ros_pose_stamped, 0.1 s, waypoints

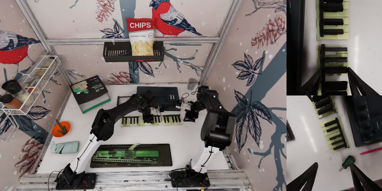R 349 -339 106, 12 32 -94, 94 -34 0, 74. L 371 -118 34, 0 -40 -92, -100 -2 1, 57. Camera -131 -52 874, 65 -1 -76, -2 -100 0
right_pose: {position: {x: 0.3488, y: -0.3388, z: 0.1062}, orientation: {x: -0.807, y: -0.564, z: -0.141, w: 0.099}}
right_gripper: {position: 0.0739}
left_pose: {position: {x: 0.3708, y: -0.1180, z: 0.0337}, orientation: {x: 0.700, y: -0.684, z: 0.142, w: 0.146}}
left_gripper: {position: 0.0570}

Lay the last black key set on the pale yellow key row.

right_pose: {position: {x: 0.3488, y: -0.3391, z: 0.1068}, orientation: {x: -0.805, y: -0.567, z: -0.139, w: 0.100}}
right_gripper: {position: 0.0741}
left_pose: {position: {x: 0.3749, y: -0.1161, z: 0.0223}, orientation: {x: 0.700, y: -0.683, z: 0.144, w: 0.151}}
left_gripper: {position: 0.0464}
